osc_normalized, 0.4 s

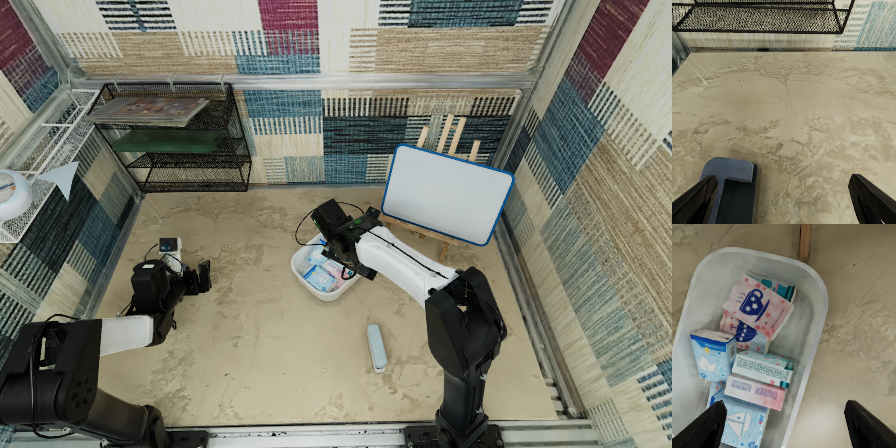R 385 -115 132, 45 -13 -88, -48 -87 -12, 86. L 399 310 92, 89 0 -45, -1 -100 -1, 93. Camera -107 -63 886, 62 -1 -78, -2 -100 -1

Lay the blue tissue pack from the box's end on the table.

[0.017, 0.327, -0.009, 0.119, 0.300, -0.161, -0.83, 0.000, 0.000, 0.000, 0.000, 0.000, 0.000, -0.99]
